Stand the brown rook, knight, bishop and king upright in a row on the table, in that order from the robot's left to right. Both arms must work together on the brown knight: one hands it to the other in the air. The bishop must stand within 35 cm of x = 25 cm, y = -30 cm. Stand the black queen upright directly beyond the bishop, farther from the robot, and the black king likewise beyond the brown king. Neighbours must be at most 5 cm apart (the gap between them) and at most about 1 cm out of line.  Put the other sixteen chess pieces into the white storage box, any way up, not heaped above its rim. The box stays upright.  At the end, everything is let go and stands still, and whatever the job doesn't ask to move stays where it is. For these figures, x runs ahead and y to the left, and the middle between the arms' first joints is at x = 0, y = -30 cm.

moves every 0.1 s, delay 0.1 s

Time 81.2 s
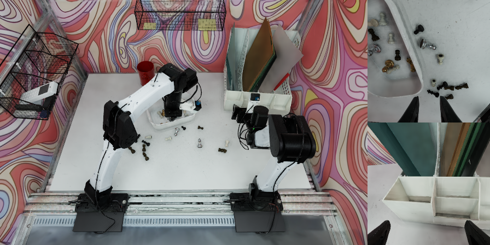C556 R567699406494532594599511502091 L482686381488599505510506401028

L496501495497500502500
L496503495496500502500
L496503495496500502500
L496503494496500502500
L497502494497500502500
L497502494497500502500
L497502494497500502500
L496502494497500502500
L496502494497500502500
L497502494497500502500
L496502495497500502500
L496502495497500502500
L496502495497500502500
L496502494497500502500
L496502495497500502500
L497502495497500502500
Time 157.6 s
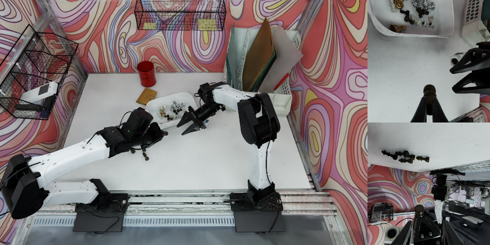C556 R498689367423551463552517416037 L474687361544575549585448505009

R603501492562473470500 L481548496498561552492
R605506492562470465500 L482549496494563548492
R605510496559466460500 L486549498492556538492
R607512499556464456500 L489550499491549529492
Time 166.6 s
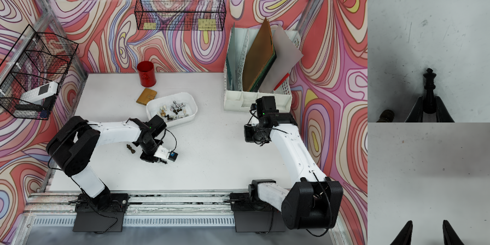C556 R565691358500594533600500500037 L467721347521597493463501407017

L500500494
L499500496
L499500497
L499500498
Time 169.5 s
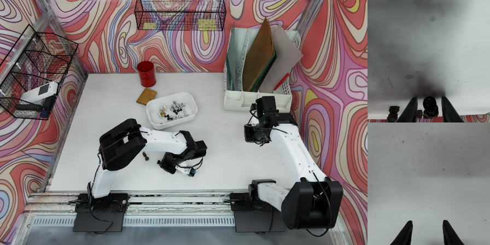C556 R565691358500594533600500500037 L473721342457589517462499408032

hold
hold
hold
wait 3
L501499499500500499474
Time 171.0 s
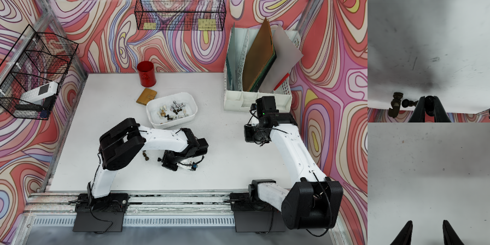C556 R565691358500594533600500500037 L475716347456587524482518403013

L522469535555452471490
L525474537556452465490
L528476538557453461490
L529478539556455456490
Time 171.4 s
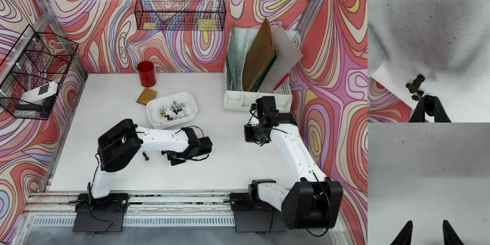C556 R565691358500594533600500500037 L479710355460579547532560427013

L531479540556458452490
L531483539555460448490
L530486539555462446490
L528492536552466445490
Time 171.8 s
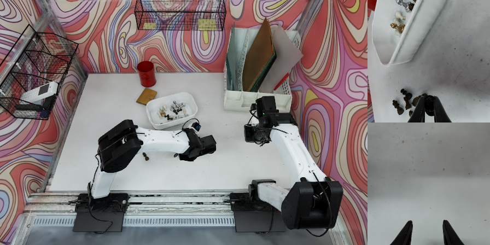C556 R565691358500594533600500500037 L487705365469565569580557481013

L526498535551469444490
L521506529543476451490
L518511525537481457490
L511516516525488472490
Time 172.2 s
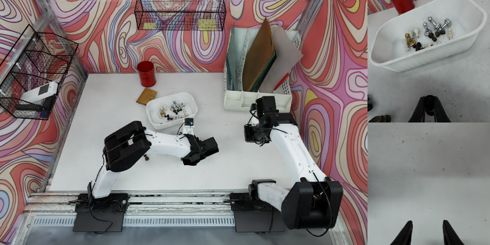C556 R565691358500594533600500500037 L493709373474548584597517520013

L505519509515493485490
L502511505510497493490
L500504503507498496490
L500499502506499497490
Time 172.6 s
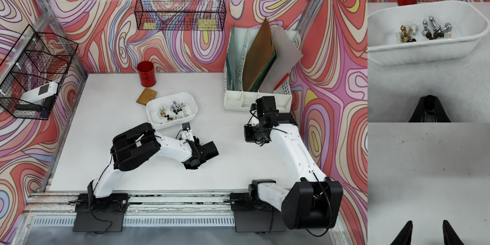C556 R565691358500594533600500500037 L494715374475544586597504525013

L500497502506499498490
L499498502505499499490
L498498502505499499490
L498499501504499500490
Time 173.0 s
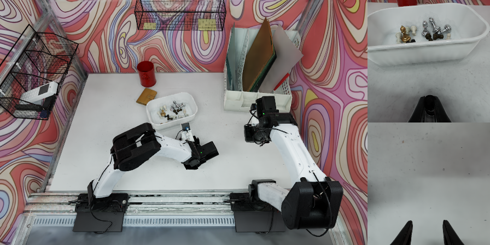C556 R565691358500594533600500500037 L495714375476542587597502526013

hold
hold
hold
hold
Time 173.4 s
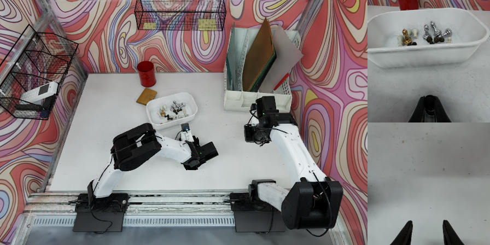C556 R565691358500594533600500500037 L494714375475540588596501527013

hold
L500504500
L500506500
L500507500
L500506500
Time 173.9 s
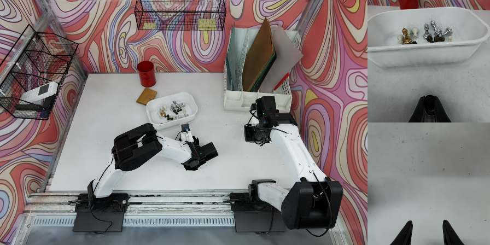C556 R565691358500594533600500500037 L494715375475539588596502527013

L500504499499500499520
L500504499499500500520
L499505498498500501516
L497504498
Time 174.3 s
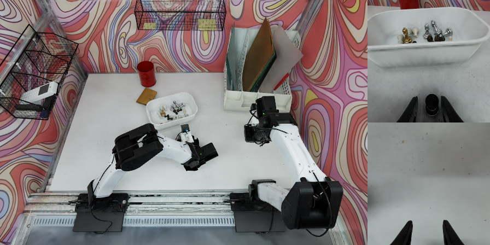C556 R565691358500594533600500500037 L494716375474539589596501527031

L498490493497500502500
L499477487496500502500
L500466483492501497500
L504454482488501489500
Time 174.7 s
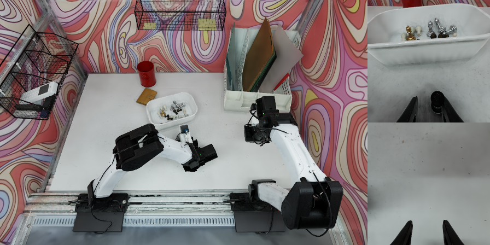C556 R565691358500594533600500500037 L492715373472540587596506528031

L492459484475499473500
L479471486463497462500
L463488485453494458500
L454500484447493459500
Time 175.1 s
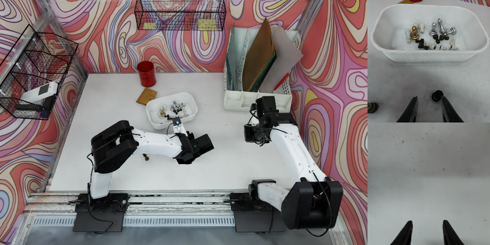C556 R565691358500594533600500500037 L485702371484566573593485534031

L458507478445493461500
L462508470443494461500
L464505467441493462500
L462500465440492462500
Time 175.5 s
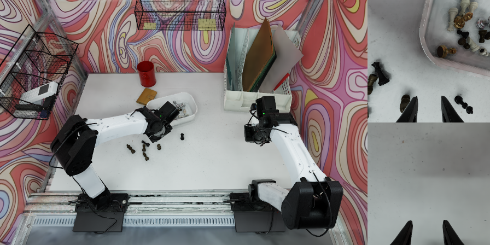C556 R565691358500594533600500500037 L464705373502595530576479562031

L464499472443491463500
L468500481446489465500
L483510485461493474500
L497515485475497481500
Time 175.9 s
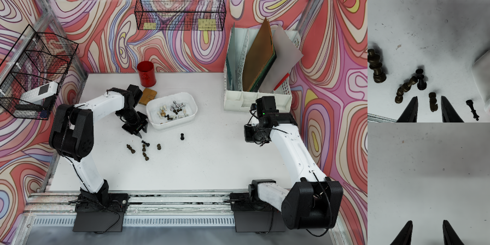C556 R565691358500594533600500500037 L445711373526595483556499583031

L511503485488502487500
L515494490495503489500
L512490492497502491500
L511490492497501492500
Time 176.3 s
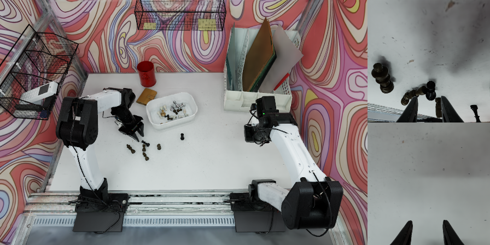C556 R565691358500594533600500500037 L445714371531592476557502582031

L510491492497501493500
L510491492497500493500
L509491493497500494500
L507493495498500496500
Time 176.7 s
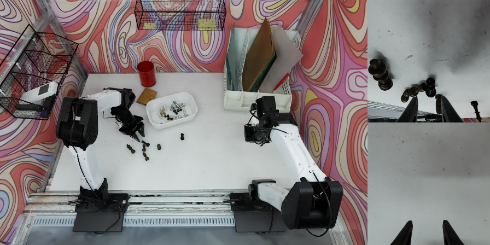C556 R565691358500594533600500500037 L447713370534590474557502582031

L504494497
L502496499
L501497501
L501497502
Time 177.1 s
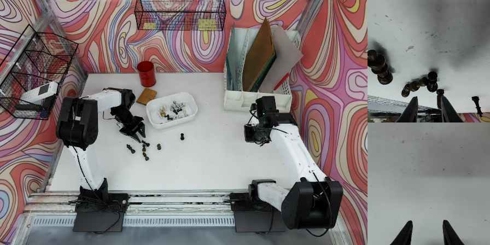C556 R565691358500594533600500500037 L448713369536589472557503582031

L500497502
L500497502
L499498502
L499499502
